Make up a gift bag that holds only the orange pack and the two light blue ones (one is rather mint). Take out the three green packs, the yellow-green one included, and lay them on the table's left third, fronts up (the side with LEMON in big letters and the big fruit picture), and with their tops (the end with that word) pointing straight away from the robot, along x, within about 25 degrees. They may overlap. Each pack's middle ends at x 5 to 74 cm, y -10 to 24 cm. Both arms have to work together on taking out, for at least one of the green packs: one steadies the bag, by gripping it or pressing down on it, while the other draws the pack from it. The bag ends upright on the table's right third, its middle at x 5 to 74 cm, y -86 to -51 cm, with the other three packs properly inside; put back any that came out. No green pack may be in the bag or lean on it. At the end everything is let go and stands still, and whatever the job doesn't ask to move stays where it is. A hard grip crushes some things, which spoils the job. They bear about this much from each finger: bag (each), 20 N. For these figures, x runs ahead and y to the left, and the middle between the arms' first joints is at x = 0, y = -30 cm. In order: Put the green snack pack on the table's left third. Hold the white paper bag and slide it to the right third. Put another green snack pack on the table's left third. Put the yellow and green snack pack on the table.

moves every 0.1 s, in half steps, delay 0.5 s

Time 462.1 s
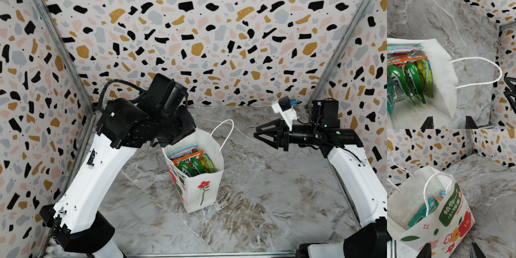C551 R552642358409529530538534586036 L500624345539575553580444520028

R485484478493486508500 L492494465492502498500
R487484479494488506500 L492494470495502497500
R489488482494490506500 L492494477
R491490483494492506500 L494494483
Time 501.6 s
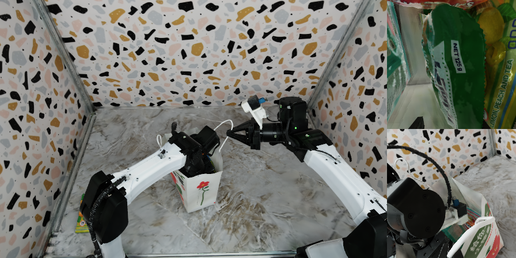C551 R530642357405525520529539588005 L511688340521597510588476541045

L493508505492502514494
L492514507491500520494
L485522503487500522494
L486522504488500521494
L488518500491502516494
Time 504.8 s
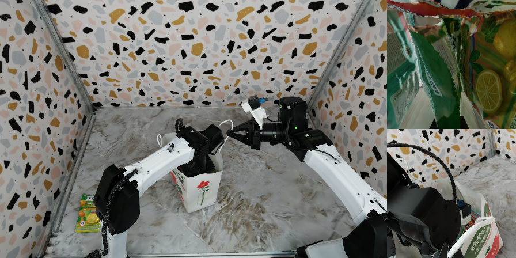C551 R530642357405526520529539587005 L509690341509599505591490541015

L484334504512490486500
L461340496509488484500
L454346492512488479500
L450342490519488472500
L451336474527488469500
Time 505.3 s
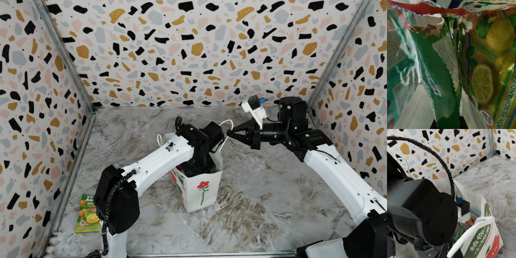C551 R530642357405525520529539587005 L511681343513599508590485541015

L448328463535488467500
L456368465527490477500
L448374465529484478500
L444378465529478478500
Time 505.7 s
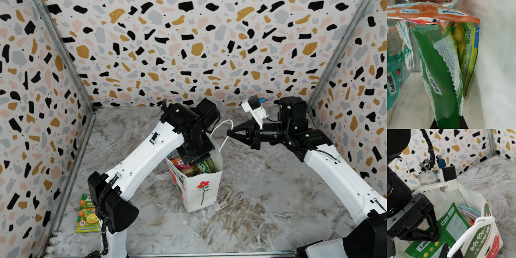C551 R530642357405525520529539587005 L509660345524596514586472543015

L424376488534468478500
L403366508539460476500
L391384529536456482500
L393408542530454488500
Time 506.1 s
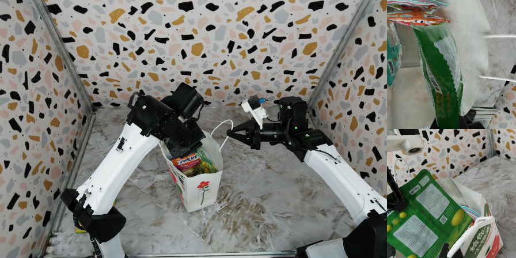C551 R530642357405525520529539587005 L505641341537589528580454540015

L405430540523458492500
L410444540518458492500
L409452542516458493500
L411464541513458494500
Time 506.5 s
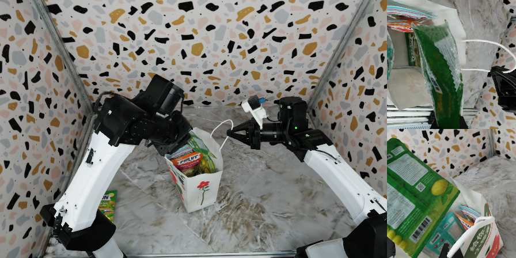C551 R530642357405525520529539587005 L495624342543578545567439542015

L408474532507458495500
L403484520503456495500
L411488511502460497500
L419506488497462498500
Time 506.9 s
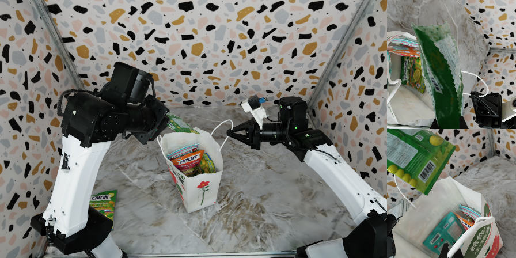C551 R530642357405525520529539587005 L484617348538573557556433548015

L424520468491464499500
L424520456491466499500
L432518454494466499500
L444530449491468499500
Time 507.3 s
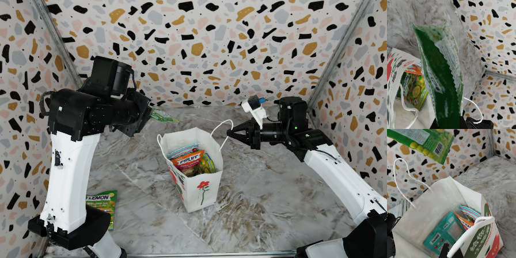C551 R530642357405525520529539587005 L470617355526573563543432560015

L452542447487470502500
L462520466495476501500
L467522469496476502500
L470532464492478502500
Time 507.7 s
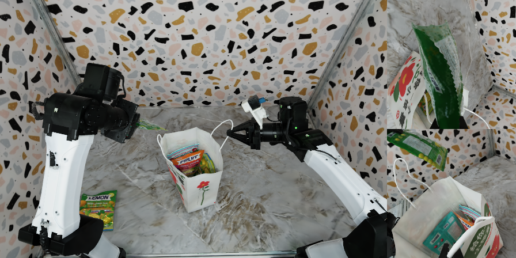C551 R530642357405525520529539587005 L461625350518581556534441573015

L469550450485476503500
L473530459491478504500
L475532460491478504500
L476538458488478505500
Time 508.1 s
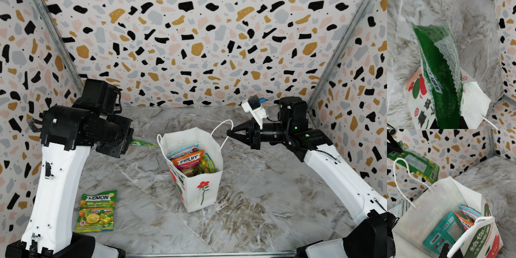C551 R530642357405525520529539587005 L458634344515586548527450582015

L477554448483478506500
L478538457487482506500
L480538458486482508500
L481544457483482509500
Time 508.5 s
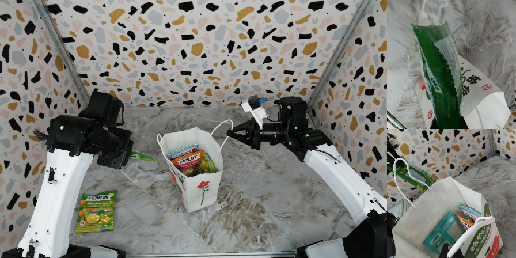C551 R530642357405525520529539587005 L456644337512591539522460589015

L483560446476480509500
L481540457483484509500
L481540457482484508500
L482544455478482510500
